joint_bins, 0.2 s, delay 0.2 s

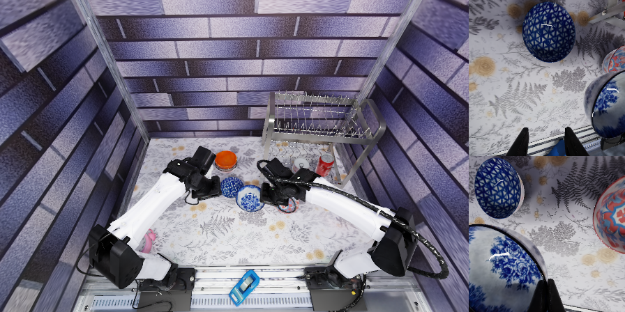R joints 45 85 72 -55 -1 53, 240 -64 170, 25 28 -93, -10 -94 -31, 4. L joints -30 79 75 -65 11 -34, 251 129 201, 21 -32 -92, 1 -94 33, 35. Camera -130 56 884, 64 0 -77, -1 -100 -1

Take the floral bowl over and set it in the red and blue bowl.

107 122 121 128 121 109 0 130 137 126 137 125 122 98
